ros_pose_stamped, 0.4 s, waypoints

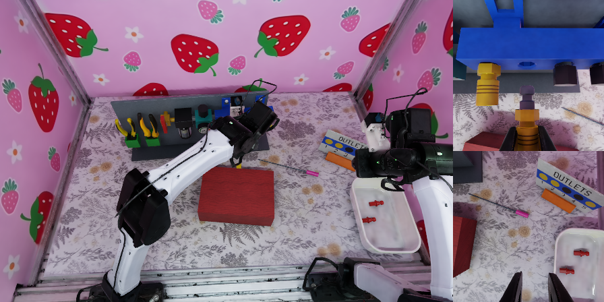R 254 -327 263, 50 0 -87, 0 -100 0, 27. L 407 -19 188, 64 3 -77, 5 -100 0, 18. Camera -90 42 874, 55 -4 -84, -5 -100 1
right_pose: {position: {x: 0.2544, y: -0.3270, z: 0.2625}, orientation: {x: 0.966, y: -0.002, z: 0.258, w: 0.001}}
right_gripper: {position: 0.0269}
left_pose: {position: {x: 0.4073, y: -0.0194, z: 0.1879}, orientation: {x: -0.940, y: -0.021, z: -0.341, w: 0.010}}
left_gripper: {position: 0.0181}

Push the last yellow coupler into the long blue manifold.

right_pose: {position: {x: 0.2543, y: -0.3270, z: 0.2625}, orientation: {x: 0.966, y: -0.002, z: 0.258, w: 0.002}}
right_gripper: {position: 0.0271}
left_pose: {position: {x: 0.4152, y: -0.0192, z: 0.1953}, orientation: {x: -0.936, y: -0.023, z: -0.351, w: 0.010}}
left_gripper: {position: 0.0000}
